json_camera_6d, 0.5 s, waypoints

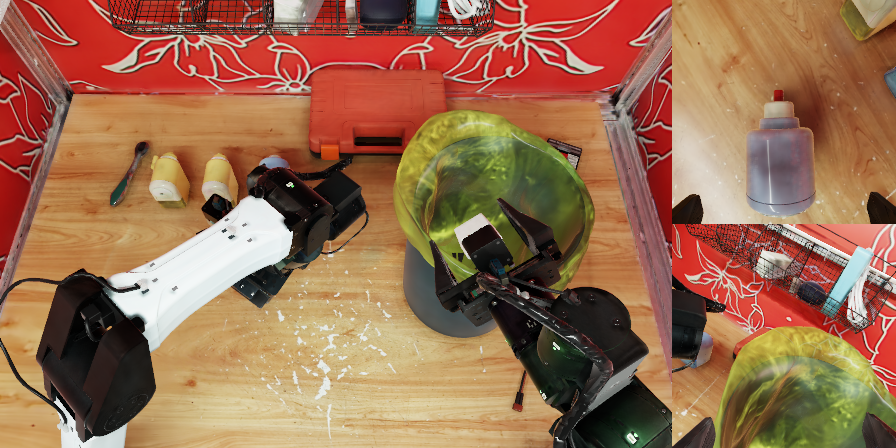R 149 8 577, -35 -75 57, 82 -54 -21, 82. L -113 57 783, -38 20 90, 52 -76 39, 89. Camera 838, -2 -47 -89
{"right": {"position": [0.149, 0.008, 0.577], "rotation": [-0.458, -0.390, -0.799, 0.817, -0.538, -0.206], "gripper": 0.082}, "left": {"position": [-0.113, 0.057, 0.783], "rotation": [-0.767, -0.614, -0.184, 0.518, -0.762, 0.388], "gripper": 0.089}}

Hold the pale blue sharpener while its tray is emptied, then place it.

{"right": {"position": [0.149, 0.007, 0.577], "rotation": [-0.453, -0.399, -0.797, 0.820, -0.536, -0.198], "gripper": 0.083}, "left": {"position": [-0.137, 0.073, 0.840], "rotation": [-0.775, -0.604, -0.185, 0.507, -0.770, 0.388], "gripper": 0.089}}
